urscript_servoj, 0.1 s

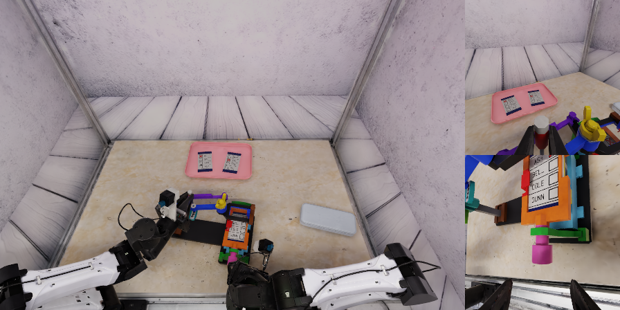R joints 96 54 36 -47 38 105, 88 -86 135, 60 39 -70, -14 -81 -57, 55. L joints -51 62 21 39 -24 -3, 270 71 240, 88 -47 -1, -47 -88 1, 12. Camera -133 -67 892, 66 0 -75, 0 -100 0
servoj([1.6669, 0.9511, 0.6346, -0.8149, 0.6658, 1.8342]) # right
rq_move(98) # right
servoj([-0.8947, 1.0792, 0.3739, 0.6733, -0.4241, -0.0496]) # left
rq_move(219) # left

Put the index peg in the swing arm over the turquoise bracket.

rq_move(95) # right
servoj([-0.8969, 1.1043, 0.3561, 0.7042, -0.4267, -0.0576]) # left
rq_move(230) # left
